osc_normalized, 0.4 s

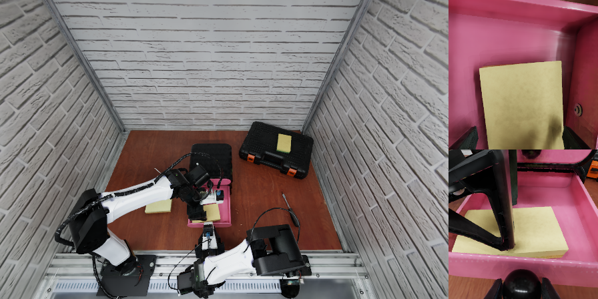R 106 -9 97, 93 9 -37, 10 -100 1, 31. L 183 17 111, -7 -35 -94, -99 -10 11, 72. Camera -116 -56 882, 63 -1 -78, 0 -100 1

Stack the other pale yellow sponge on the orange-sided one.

[0.000, 0.000, 0.000, 0.000, 0.000, 0.000, 0.56, -0.017, 0.021, -0.060, 0.018, 0.010, -0.005, -0.54]
